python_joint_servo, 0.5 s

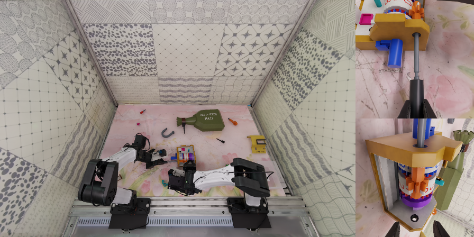R joints 81 107 61 -40 58 -13, 193 -13 72, 84 -11 -54, 54 8 83, 38. L joints -9 81 35 -31 42 73, 215 155 55, 6 -71 -70, -100 -6 -1, 14. Camera -128 62 882, 63 0 -77, 0 -100 0
right.servo_j([1.409, 1.864, 1.065, -0.700, 1.015, -0.232])
right.gripper.move(0.038)
left.servo_j([-0.150, 1.414, 0.614, -0.541, 0.741, 1.272])
left.gripper.move(0.014)

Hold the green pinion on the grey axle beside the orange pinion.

right.servo_j([1.166, 1.671, 1.037, -0.998, 0.645, -0.382])
left.gripper.move(0.000)
